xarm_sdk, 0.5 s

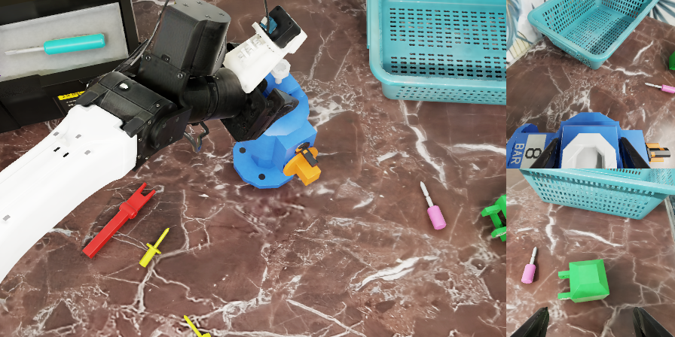R 248 -374 111, 80 11 -59, 15 -99 3, 75. L 410 -23 195, 43 -65 -62, -83 -55 0, 52. Camera 7 -2 857, 41 1 -91, 0 -100 -1
right.set_servo_cartesian([247.9, -374.4, 110.5, 177.3, -53.9, 11.0])
right.set_gripper_position(685)
left.set_servo_cartesian([410.3, -23.3, 194.5, 179.8, -51.3, -56.2])
left.set_gripper_position(473)

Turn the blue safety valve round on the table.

right.set_servo_cartesian([248.0, -374.5, 110.7, 177.3, -53.9, 11.0])
right.set_gripper_position(691)
left.set_servo_cartesian([385.1, -53.4, 215.0, 181.7, -55.0, -92.2])
left.set_gripper_position(104)
